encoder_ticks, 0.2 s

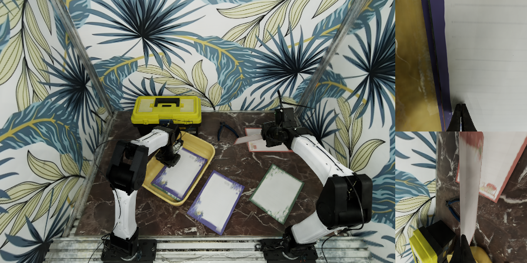R joints 5 91 72 -30 -3 83, 434 -254 184, 64 12 -76, -74 -19 -65, 0. L joints -19 119 84 -56 0 10, 357 182 23, -4 1 -100, -49 -87 1, 0. Camera -112 55 883, 62 -1 -78, -1 -100 1
2104,3082,2872,1703,2012,2993,0,1833,3402,3007,1408,2047,2164,0

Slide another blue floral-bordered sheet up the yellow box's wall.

2023,3172,2964,1753,1970,2978,0,1836,3407,3008,1423,2041,2177,0
